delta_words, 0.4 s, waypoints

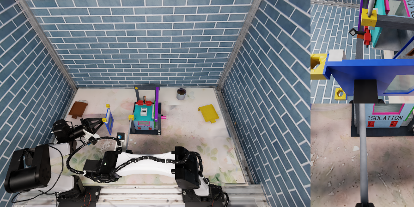R -153 697 270, 3 71 70, 100 0 -4, 7. L -309 698 440, 84 5 55, 3 99 -13, 22. Camera 875, -1 78 63, 100 2 0

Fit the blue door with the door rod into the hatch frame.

R close 7 L right 75 down 18 away 83 tipaway 7 cw 6 tipleft 1 close 22
